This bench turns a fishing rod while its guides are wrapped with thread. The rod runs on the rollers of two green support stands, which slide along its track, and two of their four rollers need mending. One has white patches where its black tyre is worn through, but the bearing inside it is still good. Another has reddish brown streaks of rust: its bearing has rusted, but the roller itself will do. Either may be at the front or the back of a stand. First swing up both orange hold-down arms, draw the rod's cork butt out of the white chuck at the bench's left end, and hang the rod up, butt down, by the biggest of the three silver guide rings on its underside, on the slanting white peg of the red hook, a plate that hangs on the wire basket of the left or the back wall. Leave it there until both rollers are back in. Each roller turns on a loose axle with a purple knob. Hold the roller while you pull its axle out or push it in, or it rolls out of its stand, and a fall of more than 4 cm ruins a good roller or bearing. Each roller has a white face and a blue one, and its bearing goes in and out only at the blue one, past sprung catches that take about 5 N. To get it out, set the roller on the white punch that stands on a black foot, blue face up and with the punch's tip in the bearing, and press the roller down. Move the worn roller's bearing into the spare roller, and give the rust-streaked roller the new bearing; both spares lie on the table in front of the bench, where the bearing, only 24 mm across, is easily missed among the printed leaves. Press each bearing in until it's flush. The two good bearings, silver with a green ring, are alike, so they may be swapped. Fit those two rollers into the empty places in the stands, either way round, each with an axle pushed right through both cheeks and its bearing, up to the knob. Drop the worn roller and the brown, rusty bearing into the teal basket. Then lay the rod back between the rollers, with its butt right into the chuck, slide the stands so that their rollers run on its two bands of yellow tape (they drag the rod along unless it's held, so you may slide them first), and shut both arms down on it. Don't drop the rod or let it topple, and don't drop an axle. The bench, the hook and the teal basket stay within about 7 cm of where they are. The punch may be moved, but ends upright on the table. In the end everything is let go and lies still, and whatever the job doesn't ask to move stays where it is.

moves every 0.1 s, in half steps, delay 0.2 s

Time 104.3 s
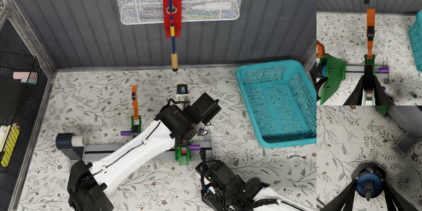C558 R533726301477594524573500568058 L509684349498582557600501502018

R501500498500500500495
R499476502502500501507
R496450505
R495430503
R496422502
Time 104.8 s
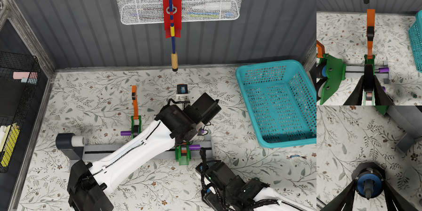C558 R533724302477594525573500568058 L509684349498582557600501502018

R510422498500504500500
R522422496498506499500
R549420508497520497500
R568416522495530496500
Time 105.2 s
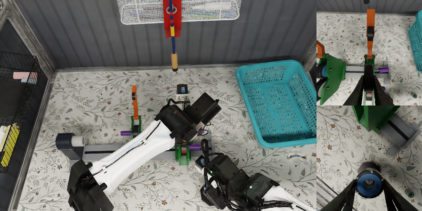C558 R533709304474592529574500567058 L509684349498582557600501502018

R578424547493540496500
R581434560491544495500
R586448578490548496500
R590458589491550498500
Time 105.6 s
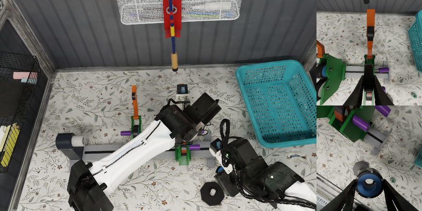C558 R543696313480591535586500551058 L509684349498582557600501502018

R598468601493550499500
R599474605497548500500
R605486608497546500500
R608496607499542502500
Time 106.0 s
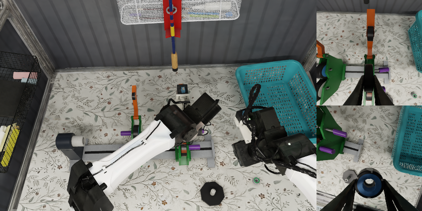C558 R562688333492592538598499521058 L509684349498582557600501502018

R613508604499540502500
R615516606502538501500
R613528604504534501500
R613536604507532501500
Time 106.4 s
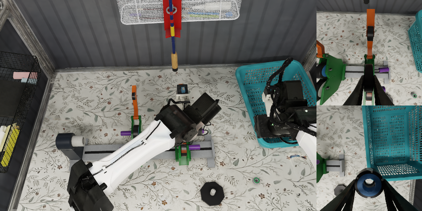C558 R580689347501593537600499499058 L509684349498582557600501502018

R605550605509526502500
R596562605510522501500
R568576599510514501500
R543584591508508499500
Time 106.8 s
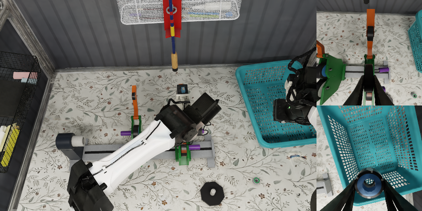C558 R600699363508592538598499481058 L509684349498582557600501502018

R519576572507504501500
R508562560507502501500
R504532544508500499515
R501512533508500499515
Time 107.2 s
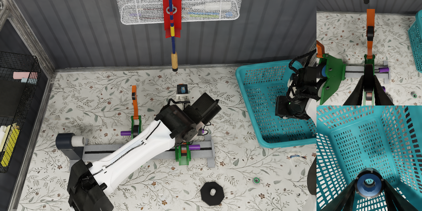C558 R604711371508593537598499480058 L509684349498582557600501502018

R499502526507500501510
R497504519
R497506513
R496510510
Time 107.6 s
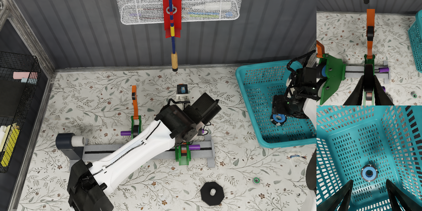C558 R604711374509591540598499480072 L509684349498582557600501502018

R492482488
R486454464
R463414439504508511495
R439376420508514521495
